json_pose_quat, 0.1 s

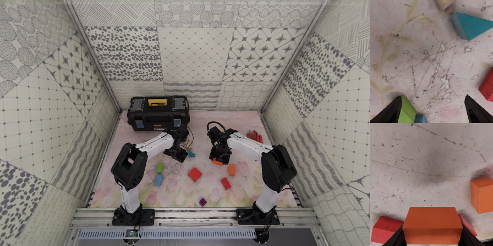R 267 -138 79, -3 -1 -100, -35 -94 2, 59. L 294 103 75, 7 -4 -100, -49 -87 0, 81. Camera -117 61 903, 63 -1 -78, -1 -100 1
{"right": {"position": [0.267, -0.138, 0.079], "rotation": [0.006, 0.984, -0.179, -0.014], "gripper": 0.059}, "left": {"position": [0.294, 0.103, 0.075], "rotation": [0.012, 0.967, -0.252, 0.041], "gripper": 0.081}}

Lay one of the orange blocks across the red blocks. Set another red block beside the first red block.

{"right": {"position": [0.215, -0.095, 0.102], "rotation": [-0.002, 0.996, 0.094, -0.001], "gripper": 0.048}, "left": {"position": [0.368, 0.116, 0.076], "rotation": [0.013, 0.976, -0.200, 0.085], "gripper": 0.082}}
